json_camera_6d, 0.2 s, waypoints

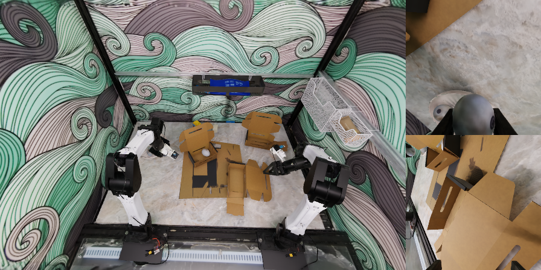R 343 194 865, -73 40 56, 66 17 73, 79. L -224 99 941, 6 48 88, -50 77 -39, 42. Camera 882, -1 -65 -76
{"right": {"position": [0.343, 0.194, 0.865], "rotation": [-0.202, -0.900, 0.387, 0.657, 0.169, 0.735], "gripper": 0.079}, "left": {"position": [-0.224, 0.099, 0.941], "rotation": [0.864, 0.416, -0.283, -0.500, 0.774, -0.389], "gripper": 0.042}}

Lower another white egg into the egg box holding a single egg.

{"right": {"position": [0.346, 0.200, 0.857], "rotation": [-0.068, -0.899, 0.433, 0.624, 0.301, 0.721], "gripper": 0.080}, "left": {"position": [-0.195, 0.098, 0.914], "rotation": [0.826, 0.464, -0.320, -0.557, 0.763, -0.329], "gripper": 0.036}}
